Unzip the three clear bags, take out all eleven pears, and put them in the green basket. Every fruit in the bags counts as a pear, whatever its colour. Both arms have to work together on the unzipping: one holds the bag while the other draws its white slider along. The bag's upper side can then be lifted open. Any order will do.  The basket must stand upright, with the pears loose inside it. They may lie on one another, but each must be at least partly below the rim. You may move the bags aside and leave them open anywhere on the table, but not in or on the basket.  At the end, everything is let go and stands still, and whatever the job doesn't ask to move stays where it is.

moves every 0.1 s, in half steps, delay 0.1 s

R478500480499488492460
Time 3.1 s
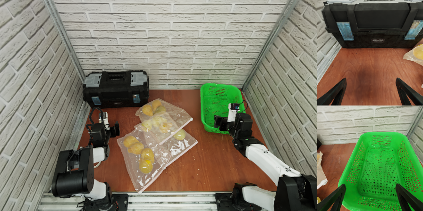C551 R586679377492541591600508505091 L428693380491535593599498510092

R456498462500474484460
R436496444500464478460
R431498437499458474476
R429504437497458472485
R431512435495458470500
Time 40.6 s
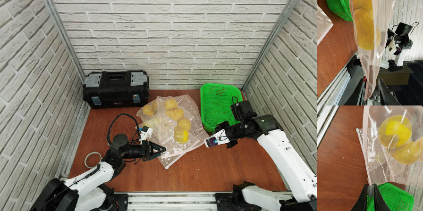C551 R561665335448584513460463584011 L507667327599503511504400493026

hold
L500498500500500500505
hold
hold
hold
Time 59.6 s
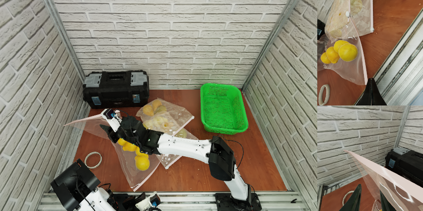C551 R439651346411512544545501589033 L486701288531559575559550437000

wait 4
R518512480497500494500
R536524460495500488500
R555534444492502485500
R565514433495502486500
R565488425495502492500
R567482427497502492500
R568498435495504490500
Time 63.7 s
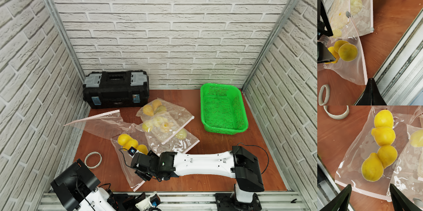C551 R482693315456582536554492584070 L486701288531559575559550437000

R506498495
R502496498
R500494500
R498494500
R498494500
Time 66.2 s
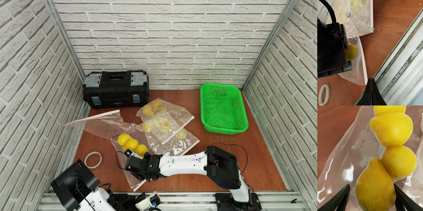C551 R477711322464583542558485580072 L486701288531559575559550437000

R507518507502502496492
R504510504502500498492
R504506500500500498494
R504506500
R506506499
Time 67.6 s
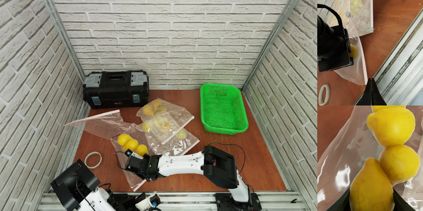C551 R477713323465583543559484579057 L486701288531559575559550437000

R502502498500500498495
R502502500500500498495
R507458493500500498506
R510416485
R514374480
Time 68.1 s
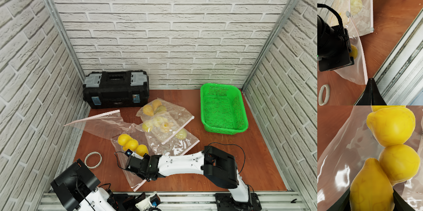C551 R478713323468584543559482579057 L486701288531559575559550437000

R512336479
R500354482501500512500
R499394488501502512500
R503442492501502508500
R501466494
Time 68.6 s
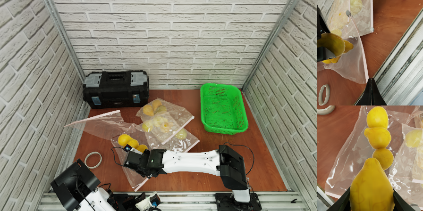C551 R481696321469585543558482579057 L486701288531559575559550437000

R494466497501502508500
R490464497501502510500
R488464497501502510500
R488466497503500510500
R492472499503500508500
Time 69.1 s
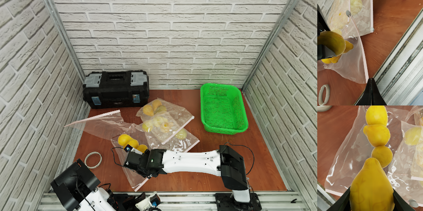C551 R480694320468585543559482579057 L486701288531559575559550437000

R496482500
R498492502
hold
hold
hold
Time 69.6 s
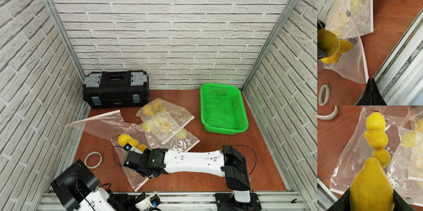C551 R480691320466584543559483579057 L486701288531559575559550437000

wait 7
R518466518501510506500
R536432536501520510500
R562410558499528514500
R578402576502534518500
R583430578502534516500
R579466568499532512500
R576502556497528506500
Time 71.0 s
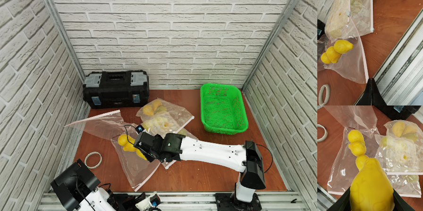C551 R492673334465578552575490565057 L486701288531559575559550437000

R572518555496526504500
R566516557497524508500
R561506560499522514500
R557502560500522516500
R552500559500520518500
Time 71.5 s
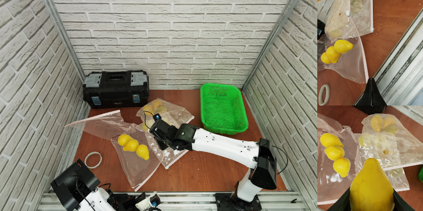C551 R507675347474578557586492550057 L486701288531559575559550437000

R550504557500518518500
R550508557500518516500
R550506557500516516500
R548506557500516516500
R550506557500516516500
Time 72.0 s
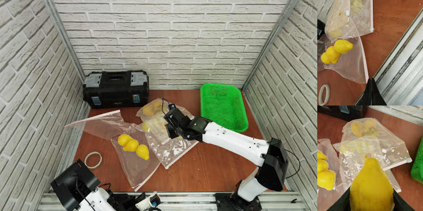C551 R520674360478575562594499535057 L486701288531559575559550437000

R550504557500514516500
R548504557500514516500
R548506557500514516500
R548506557500514516500
R548506557500512516500
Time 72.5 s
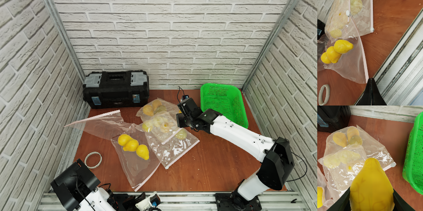C551 R533674373482573566598506520057 L486701288531559575559550437000

R548508559500512516500
R549510561502512516500
R545510562502512516500
R545512564500514516500
R543516568499514514500
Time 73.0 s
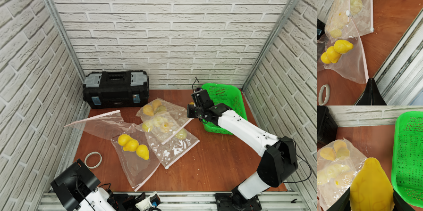C551 R546673384486571569599513507057 L486701288531559575559550437000

R542512572500514516500
R542506574502514518500
R544502574504516518500
R544504574504516518500
R544506574504516518500
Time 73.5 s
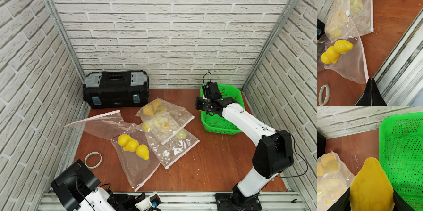C551 R560673397492571570598519492057 L486701288531559575559550437000

R546508576502516518500
R546508576502516518500
R548508575502516518500
R548510571502516518500
R549514569500516518500
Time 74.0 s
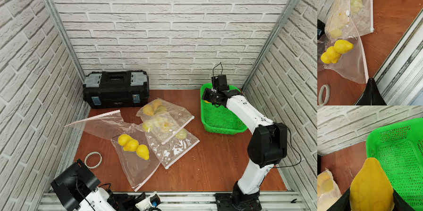C551 R573672412497568573594527478057 L486701288531559575559550437000

R549520569500518518500
R551526567498520518500
R549532563496520519500
R542552560496516517500
R536570557495512515500
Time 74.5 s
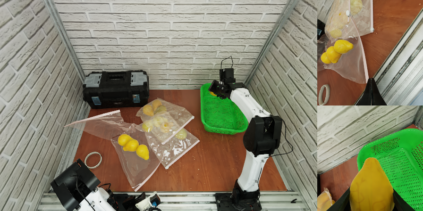C551 R585672425503566575587535465057 L486701288531559575559550437000

R530582553495508513500
R515592551497504510500
R505592548503500508500
R498590542505498508500
R495568533505496508500
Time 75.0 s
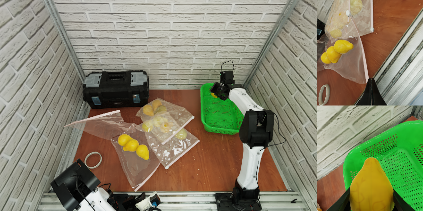C551 R590685431505569572584536460057 L486701288531559575559550437000

R495576527503496506500
R496576523503496506500
R496580523501496506500
R498574516
R497568512
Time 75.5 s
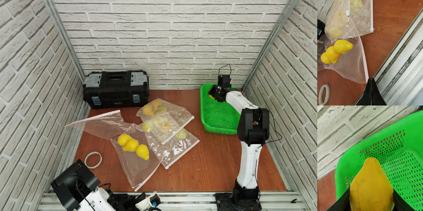C551 R590695435504568573584537461057 L486701288531559575559550437000

R497560508
R497558508
R497556506
R496558504
R496558502
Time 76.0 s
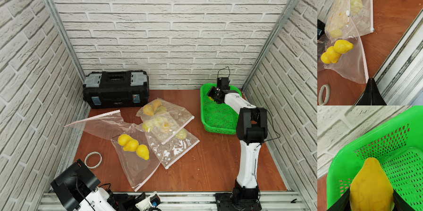C551 R590698436504567574584538461057 L486701288531559575559550437000

R496560502
R496562500
R496558500
R496552500
R496544500
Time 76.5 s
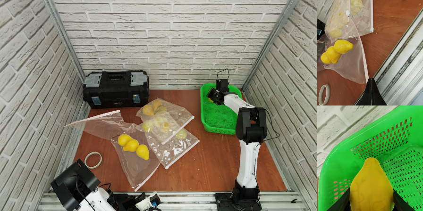C551 R590701436504567574584538461057 L486701288531559575559550437000

R496542500
R496544500
R498540498
R500526498
R500506500
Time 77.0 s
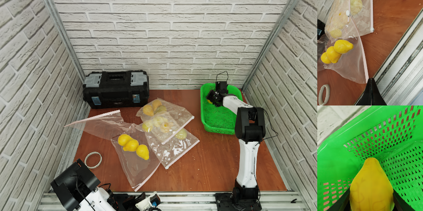C551 R589708436502569572584538461057 L486701288531559575559550437000

R498492504
R498490504
R498492502
R500494502
R500494500
R500494502
R500494500
R500494500
R500494500
R500494500502502498514
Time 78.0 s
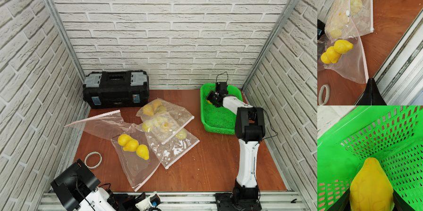C551 R589707436501569573584539462057 L486701288531559575559550437000

R500494500502500498512
R502494502502502498507
R504496500
R502496500
R502496500
